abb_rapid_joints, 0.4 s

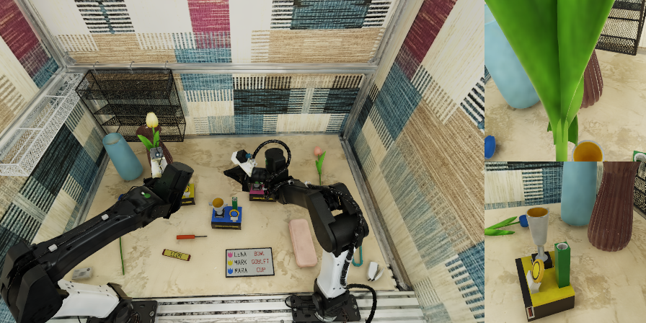R joints 21 106 58 32 -53 -14, 396 -15 184, 26 95 -17, 96 -26 0, 0. L joints -40 79 63 -29 -57 -32, 354 196 254, 82 40 -40, 38 -91 -15, 4. Camera -116 -60 887, 62 -1 -78, -3 -100 -1
T_ROB_R: MoveAbsJ [20.9,106.0,58.1,32.1,-53.2,-14.1], vmax, fine, tool0;
T_ROB_R: g_MoveTo 0.0;
T_ROB_L: MoveAbsJ [-39.9,79.0,62.6,-28.7,-57.4,-31.6], vmax, fine, tool0;
T_ROB_L: g_MoveTo 4.4;

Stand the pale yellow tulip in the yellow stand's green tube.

T_ROB_L: MoveAbsJ [-40.3,88.6,62.9,13.4,-68.3,-11.1], vmax, fine, tool0;
T_ROB_L: g_MoveTo 0.0;
